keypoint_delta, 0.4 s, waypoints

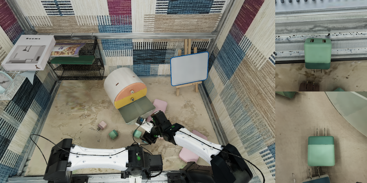R 40 806 345, -56 78 28, 46 1 89, 68. L -6 787 136, 0 100 0, -100 0 3, 79. Camera 889, 0 78 63, 100 0 0

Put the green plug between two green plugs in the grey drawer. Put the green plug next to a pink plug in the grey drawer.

R481530515488495499498489520 L501500500498501498507499499
